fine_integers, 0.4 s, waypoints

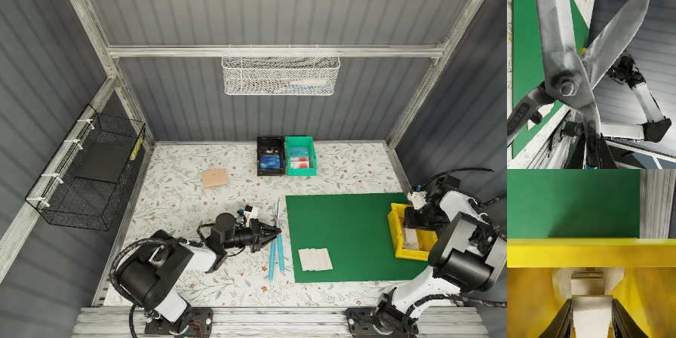R 287 -481 55, 14 -3 -99, -13 -99 1, 35. L 233 2 128, 20 -97 -16, 20 -12 97, 13. Camera -108 61 900, 61 2 -79, 0 -100 -2
28692,-48081,5515,31036,-2041,2238,3455,23271,234,12812,17001,3257,236,1263

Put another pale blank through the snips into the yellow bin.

28562,-47785,5126,31223,-2149,2377,2356,23290,231,12813,17007,3272,222,0
